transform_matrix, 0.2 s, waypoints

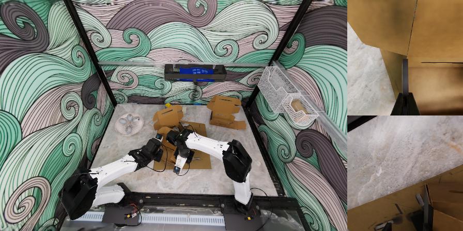R 211 -11 72, -2 -5 -100, 37 93 -6, 42. L 264 151 82, 63 -18 -76, -33 -94 -5, 6. Camera -139 30 882, 65 4 -76, 5 -100 -1
right matrix: -0.930 0.367 -0.023 0.211 0.367 0.929 -0.051 -0.011 0.003 -0.056 -0.998 0.072; gripper: 0.042
left matrix: 0.707 -0.328 0.627 0.264 -0.281 -0.943 -0.176 0.151 0.649 -0.052 -0.759 0.082; gripper: 0.006

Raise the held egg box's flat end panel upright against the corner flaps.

right matrix: -0.930 0.367 -0.009 0.216 0.367 0.930 -0.012 0.003 0.004 -0.015 -1.000 0.061; gripper: 0.033
left matrix: 0.701 -0.346 0.624 0.265 -0.267 -0.938 -0.220 0.141 0.662 -0.012 -0.749 0.088; gripper: 0.000
